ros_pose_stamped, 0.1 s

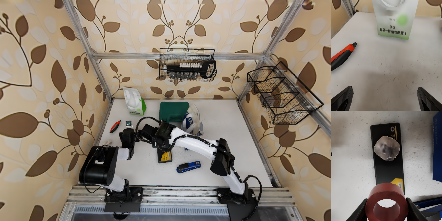R 242 97 155, 36 2 -93, 3 -100 0, 52. L 367 311 73, 85 14 -51, 16 -99 -2, 94. Camera -117 71 888, 64 1 -77, 1 -100 -1
right_pose: {position: {x: 0.2418, y: 0.0975, z: 0.1552}, orientation: {x: -0.983, y: -0.015, z: -0.181, w: 0.005}}
right_gripper: {position: 0.0518}
left_pose: {position: {x: 0.3670, y: 0.3114, z: 0.0732}, orientation: {x: -0.866, y: -0.064, z: -0.495, w: 0.046}}
left_gripper: {position: 0.0938}

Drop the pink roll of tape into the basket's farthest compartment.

right_pose: {position: {x: 0.2395, y: 0.0741, z: 0.2691}, orientation: {x: -0.951, y: -0.024, z: -0.307, w: 0.011}}
right_gripper: {position: 0.0114}
left_pose: {position: {x: 0.3671, y: 0.3115, z: 0.0733}, orientation: {x: -0.865, y: -0.064, z: -0.495, w: 0.046}}
